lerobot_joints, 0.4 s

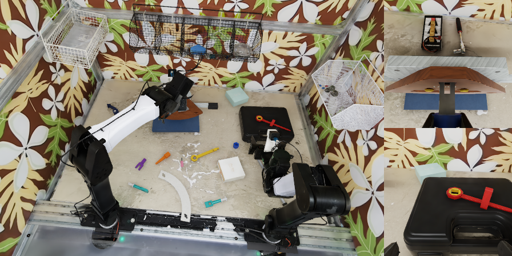R joints 0 88 9 68 -2 -2, 354 -288 100, 98 6 -20, 6 -100 2, 95. L joints -36 101 95 -47 -27 -33, 417 102 231, 71 6 -70, 9 -100 1, 26. Camera -158 2 876, 57 2 -82, 8 -100 3
{"right_j1.pos": 0.5, "right_j2.pos": 88.0, "right_j3.pos": 9.0, "right_j4.pos": 68.5, "right_j5.pos": -1.8, "right_j6.pos": -1.9, "right_grip.pos": 100, "left_j1.pos": -36.0, "left_j2.pos": 100.8, "left_j3.pos": 95.3, "left_j4.pos": -46.6, "left_j5.pos": -27.3, "left_j6.pos": -32.6, "left_grip.pos": 27}

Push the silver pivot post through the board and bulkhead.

{"right_j1.pos": 0.5, "right_j2.pos": 88.0, "right_j3.pos": 9.0, "right_j4.pos": 68.5, "right_j5.pos": -1.8, "right_j6.pos": -1.9, "right_grip.pos": 100, "left_j1.pos": -36.2, "left_j2.pos": 102.1, "left_j3.pos": 96.9, "left_j4.pos": -48.3, "left_j5.pos": -27.9, "left_j6.pos": -32.2, "left_grip.pos": 0}
